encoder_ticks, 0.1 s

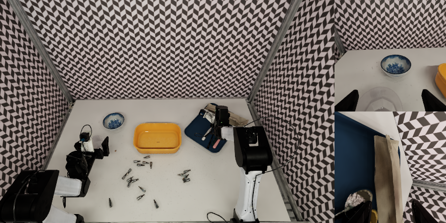R joints 2 123 70 20 15 -67, 557 -335 57, 81 -24 -53, 43 -37 82, 57. L joints 0 89 13 68 4 0, 373 293 130, 99 -7 -15, -7 -100 1, 93. Camera -101 -35 882, 65 -1 -76, -1 -100 -1
2067,3443,2842,2270,2213,1289,57,2043,3059,2197,2821,2091,2053,93

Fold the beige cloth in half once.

2088,3324,2823,2104,2204,1336,93,2043,3059,2197,2821,2091,2053,93
